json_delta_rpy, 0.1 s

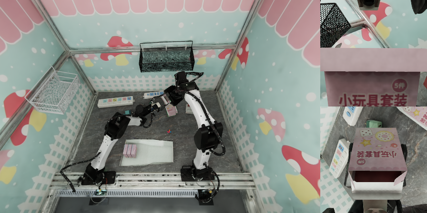R 412 -146 261, 42 45 -79, -60 -52 -61, 69. L 466 -123 180, 35 -87 36, -61 -50 -62, 65. Camera -152 -93 922, 60 0 -80, -3 -100 -2

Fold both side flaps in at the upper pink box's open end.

{"right": {"position": {"x": 0.8, "y": 0.4, "z": -1.1}, "grip": 0.75}, "left": {"grip": 0.65}}
